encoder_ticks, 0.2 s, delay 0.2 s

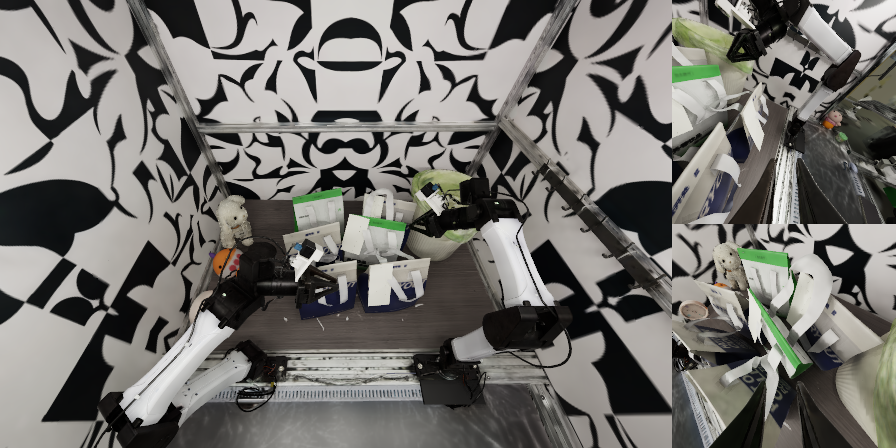R joints -1 88 98 -70 -39 -30, 347 -204 315, 40 62 -67, 71 -68 -21, 32. L joints -35 47 54 -26 48 -10, 133 60 343, 7 -97 -23, -89 -16 43, 23. Camera -118 61 893, 63 -2 -78, -1 -100 1
2040,3047,3166,1255,1608,1701,32,1653,2587,2667,1747,2590,1940,23

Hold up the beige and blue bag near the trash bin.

2073,3016,3108,1063,1444,1246,37,1653,2587,2667,1747,2591,1940,22
